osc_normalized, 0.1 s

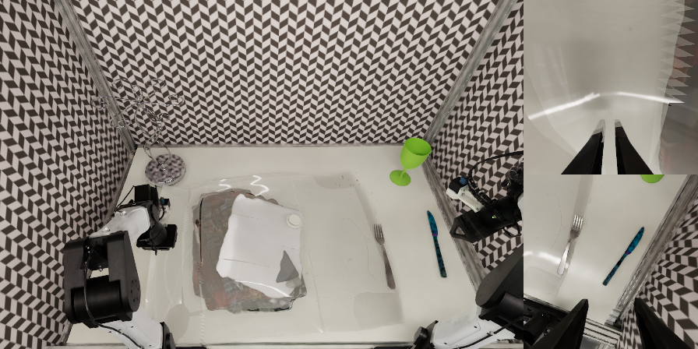R 279 -454 173, 22 10 -97, 43 -90 0, 62. L 304 361 35, 17 1 -98, 0 -100 -1, 11. Camera -109 67 878, 63 0 -78, 0 -100 0

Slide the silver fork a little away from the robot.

[0.000, 0.000, 0.000, 0.000, 0.000, 0.000, -0.28, 0.002, -0.001, 0.035, 0.001, -0.005, 0.000, 0.78]
